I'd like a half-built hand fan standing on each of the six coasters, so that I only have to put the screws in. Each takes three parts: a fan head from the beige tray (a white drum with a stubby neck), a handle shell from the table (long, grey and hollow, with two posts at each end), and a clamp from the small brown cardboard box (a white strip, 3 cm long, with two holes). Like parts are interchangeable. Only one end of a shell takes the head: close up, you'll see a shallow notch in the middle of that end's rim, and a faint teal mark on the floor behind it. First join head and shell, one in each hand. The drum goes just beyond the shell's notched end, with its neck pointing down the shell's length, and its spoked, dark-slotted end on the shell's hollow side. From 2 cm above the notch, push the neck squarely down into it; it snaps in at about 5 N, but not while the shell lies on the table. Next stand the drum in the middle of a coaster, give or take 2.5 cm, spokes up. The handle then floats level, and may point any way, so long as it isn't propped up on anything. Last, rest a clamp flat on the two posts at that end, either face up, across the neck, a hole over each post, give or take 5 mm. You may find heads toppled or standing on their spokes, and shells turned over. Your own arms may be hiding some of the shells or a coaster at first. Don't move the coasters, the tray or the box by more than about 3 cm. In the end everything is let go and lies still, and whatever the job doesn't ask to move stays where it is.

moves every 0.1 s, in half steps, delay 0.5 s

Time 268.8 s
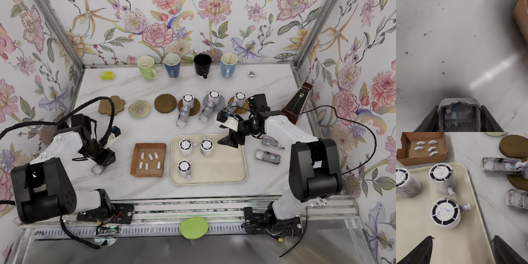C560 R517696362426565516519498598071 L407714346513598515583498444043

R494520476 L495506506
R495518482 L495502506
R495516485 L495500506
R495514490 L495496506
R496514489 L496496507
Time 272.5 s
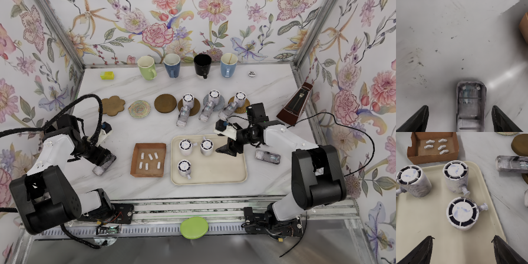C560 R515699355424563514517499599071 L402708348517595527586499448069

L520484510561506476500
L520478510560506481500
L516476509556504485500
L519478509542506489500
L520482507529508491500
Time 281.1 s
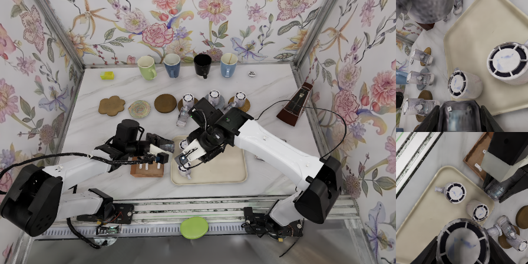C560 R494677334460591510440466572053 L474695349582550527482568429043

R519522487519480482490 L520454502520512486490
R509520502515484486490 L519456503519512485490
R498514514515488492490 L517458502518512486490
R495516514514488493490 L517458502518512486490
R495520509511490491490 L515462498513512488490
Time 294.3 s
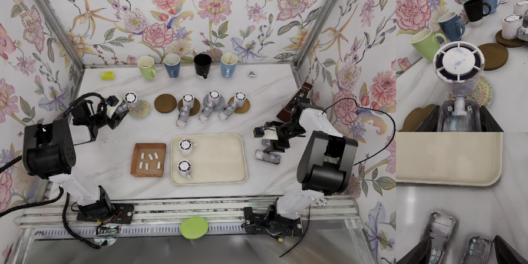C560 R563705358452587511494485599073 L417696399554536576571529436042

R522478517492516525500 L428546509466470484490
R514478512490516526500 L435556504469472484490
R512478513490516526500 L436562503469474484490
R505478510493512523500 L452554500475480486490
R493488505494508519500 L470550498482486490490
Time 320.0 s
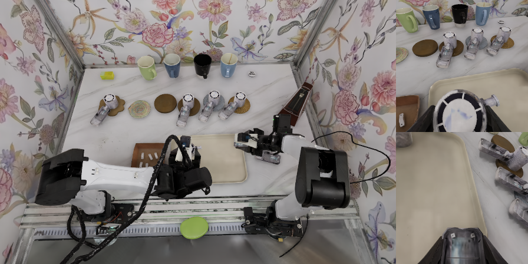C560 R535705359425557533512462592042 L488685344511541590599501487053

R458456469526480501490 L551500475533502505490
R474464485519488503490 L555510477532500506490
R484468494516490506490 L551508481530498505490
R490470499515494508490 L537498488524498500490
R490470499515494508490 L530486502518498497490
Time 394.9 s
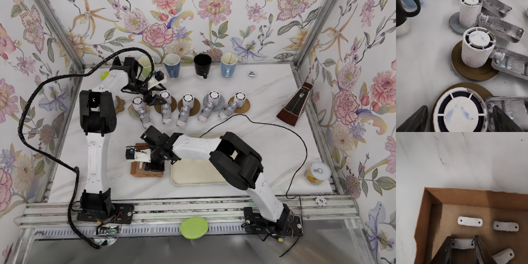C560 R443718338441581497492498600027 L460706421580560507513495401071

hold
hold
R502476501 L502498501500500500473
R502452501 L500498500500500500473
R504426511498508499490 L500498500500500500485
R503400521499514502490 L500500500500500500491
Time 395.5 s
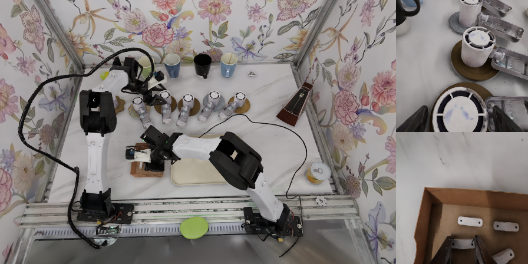C560 R443718338442581497492498600027 L460706421580560507513495401071

R496388526499514507490 L500500500500500500492
R505390549498528509490 L500498500500500500492
R515396564496540507490 L499496502
R525404578496550507490 L499494502
R528408583498554506490 L499492502
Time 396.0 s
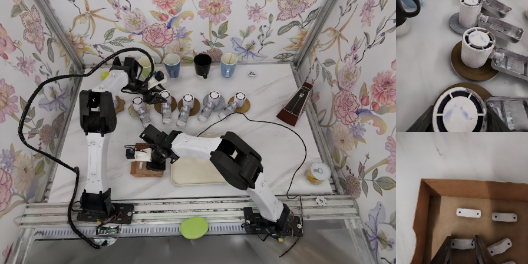C560 R446718338448585498494498600028 L460706421580559507513495401054

R529412582499556507490 L497490503
R529414579499556507490 L497486503
R535422576499558507490 L496482505
R537426576499558507490 L495476506
R542434574499558507490 L493470508
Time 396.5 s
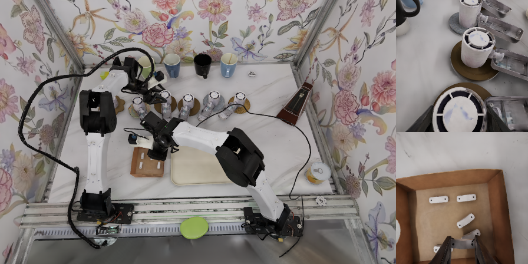C560 R451710349455589506514500599028 L460706421580560507513495401054

R546438572499558507490 L492468509
R547446571499558507490 L488464508
R551454569500560506490 L486460507
R554460566500560506490 L486456504
R557462566502560507490 L486452501
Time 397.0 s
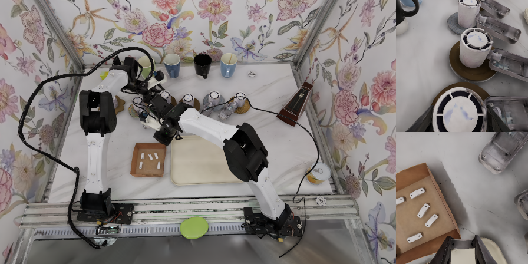C560 R461703365465592520547499588028 L460705420580560506513493401054

R558462564505560507490 L489446491502502501490
R560462566506560508490 L493442481502500504490
R559464563509560508490 L499444465499500507490
R562466563509560508490 L503446452499498513490
R565468560512560508490 L509466436497496516490
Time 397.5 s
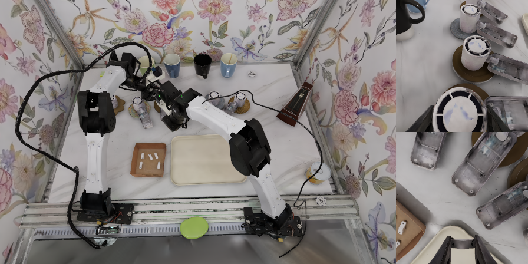C560 R473698378478593530575496567028 L459700421580560507513494401054

R566470561513560509490 L513486431494494519490
R569472558515560508490 L515502428494492522490
R569474558516562509490 L513508434497490521490
R570476556517560507490 L504514432500488521490
R570476554519560509490 L500516433501488520490
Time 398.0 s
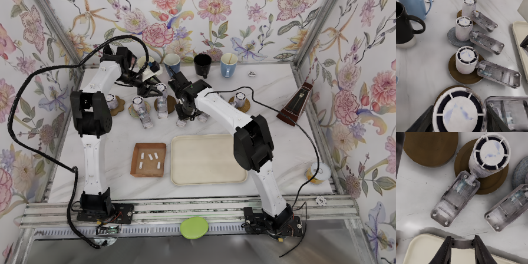C560 R488697389494593536593492536028 L458689416579561507514495401054

R545474542519544509490 L496512462504490517490
R544474541519542509490 L495516463505490515490
R547476541520544507490 L494524458505488515490
R539478537519538509490 L491528455501490514490
R549478538520542507490 L494524452502490515490
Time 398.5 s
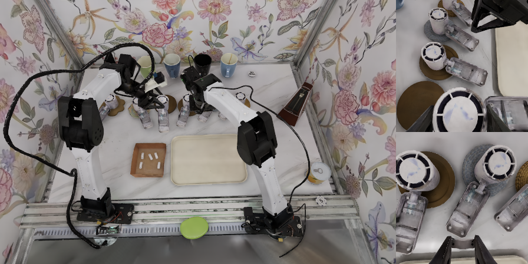C560 R505698397511592539599488501027 L461688397572569505516490402054

R555476538523542507490 L491524455507488514490
R548478534522540506490 L490530454504488514490
R552480532522540506490 L488532450504488514490
R555484532522542506490 L486534456507488514490
R553486531522540506490 L483540453507488514490
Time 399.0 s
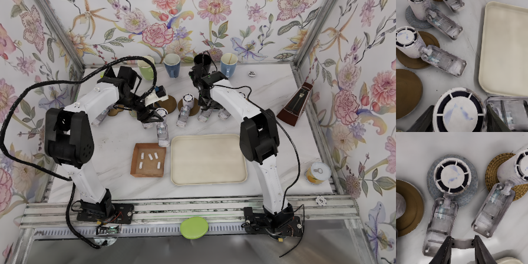C560 R516698403522589539596486477027 L461690383566575507521491403054

R557492529523540504490 L481542452505488515490
R556496528521538503490 L482542457507486514490
R548500527521536503490 L481540462507486514490
R537496527521530503490 L483534474506488511490
R523504523519520506490 L485528487508490509490
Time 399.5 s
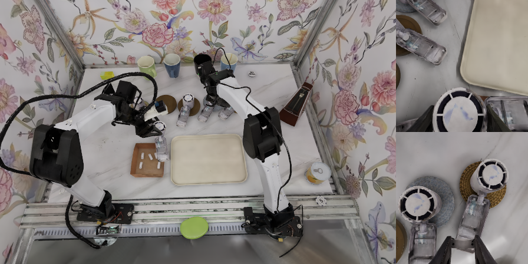C560 R527698407533586539588487455027 L459695369561579510525493404054

R513506522516514506490 L487528491505490510490
R506508521516508506490 L488528492503492508490
R501502523517508507490 L490522496505492507490
R501502523516506506490 L490522499505494507490
R501496523516506506490 L488524495503494508490
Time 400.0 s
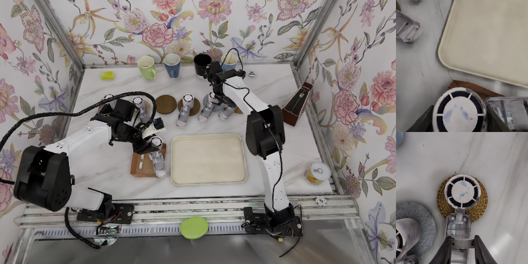C560 R538700409542583536578488438027 L456701356556582514530495405054

R500496524516506506490 L488528492501496511490
R503498521513506506490 L485530490499496513490
R501500520513506506490 L484534488498496514490
R501496517513506506490 L484532491497496513490
R500492516513504506490 L486530495497496513490
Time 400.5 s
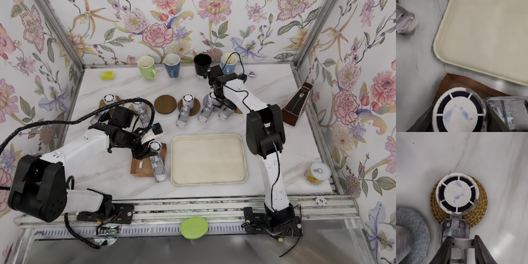C560 R539705409543583536576488436027 L455703353556581517533497406054

R498488517513504506490 L487524499498496511490
R498486517513504506490 L490520502499498510490
R498484517513504506490 L492516503499498507490
R498484517513504506490 L493514505499498507490
R498484514512504505490 L495514503499498507490
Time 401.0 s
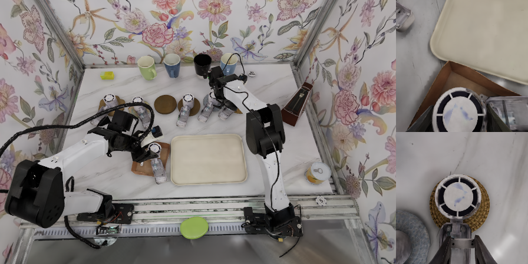C560 R540707410544582536575488435027 L454704351555581519534498406054

R499484510509504505490 L495512503
R499484507507502504490 L497508503
R499484504 L499504504
R499486502
R497484500
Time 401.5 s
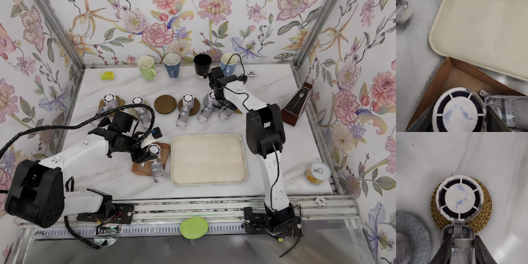C560 R540707411543582538575491434028 L453706351552583519535499406054

R498484499
R500486500
R498488499
R500494500
hold
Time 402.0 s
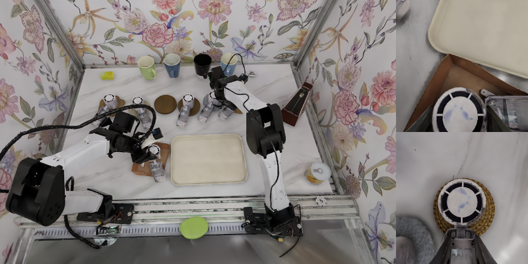C560 R540707412543582539574493433027 L453707351551584518535499406054

hold
hold
hold
hold
L500476503
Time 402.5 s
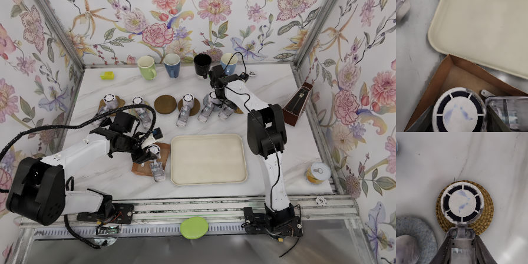C560 R540705412542581540574495433027 L453707351551584518535499406054

L502452507
L502414510
L508382509501502496490
L516372527498508490490
L521376543495514488490
L526410552491516486490
L527446551488520484490
L527464545488520484490
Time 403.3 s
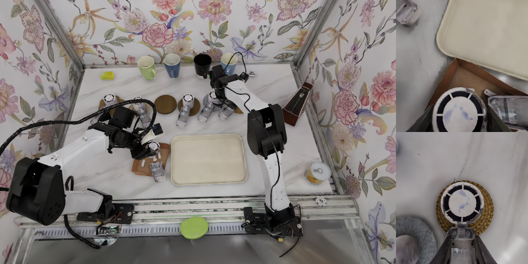C560 R540705412542581540574495433027 L453701354549585520536501407054

L521470524490518484490
L523468534496518480490
L524470542497518479490
L527472563499520477490
L521476545499516480490
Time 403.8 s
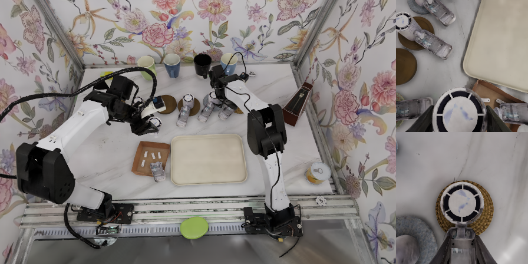C560 R540705412542581540574495433027 L457682369553583518533500405054

L518480543500516479490
L519482546499518477490
L520484565500518473490
L517488547499516477490
L514494539499516477490
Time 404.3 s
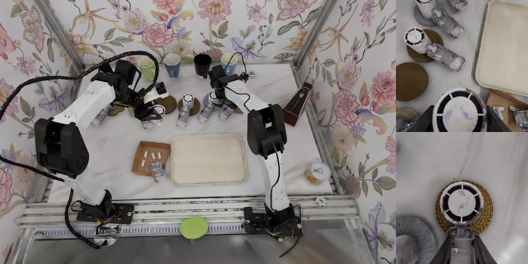C560 R540705412542581540574495433027 L459681382558581513526496404054

L513494543498516475490
L512498562501516472490
L510498543501514474490
L505508534498514475490
L505510534500514473490
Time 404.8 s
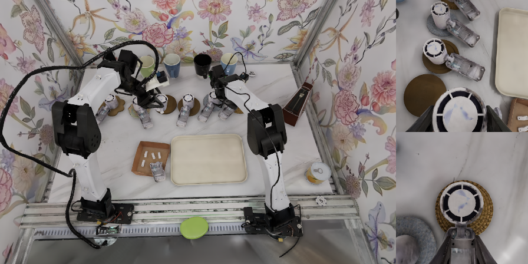C560 R540705412542581540574495433027 L461683396564577510521495402054

L505516552504514469490
L504512535501512474490
L504524517500510476490
L507522504499510477490
L512520505501510477490
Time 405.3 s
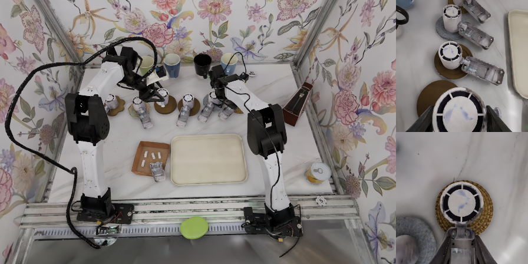C560 R540705412542581540574495433027 L460688409569572507515495401054

L508526507500508479490
L506520505500506482490
L506508502502506483490
L510500498503506484490
L511500494502506483490
